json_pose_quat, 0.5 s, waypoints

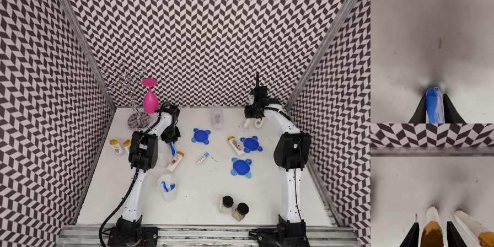R 597 -273 101, 52 0 -85, 1 -100 0, 33. L 458 176 13, 0 0 -100, 30 -95 0, 22. Camera -112 75 887, 63 2 -78, 1 -100 -2
{"right": {"position": [0.597, -0.273, 0.101], "rotation": [0.000, -0.962, -0.006, -0.273], "gripper": 0.033}, "left": {"position": [0.458, 0.176, 0.013], "rotation": [0.000, -0.989, -0.151, -0.002], "gripper": 0.022}}

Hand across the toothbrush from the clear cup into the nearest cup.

{"right": {"position": [0.562, -0.269, 0.167], "rotation": [0.008, -0.953, -0.022, -0.301], "gripper": 0.046}, "left": {"position": [0.452, 0.177, 0.008], "rotation": [0.003, -0.989, -0.151, 0.007], "gripper": 0.015}}
